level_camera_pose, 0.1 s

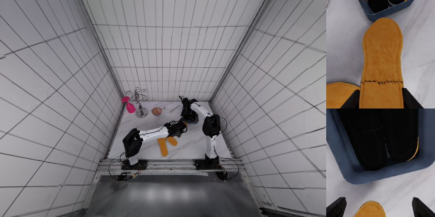R 259 785 537, 15 99 8, 90 -10 -42, 92. L 133 751 377, 33 82 47, 81 1 -58, 56. Camera 888, 0 76 64, 100 0 0
R565696384515599508590490458092 L533688344533582547581501442056

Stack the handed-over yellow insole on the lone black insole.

R554689371502600500583499444093 L533688344532582547581501442016
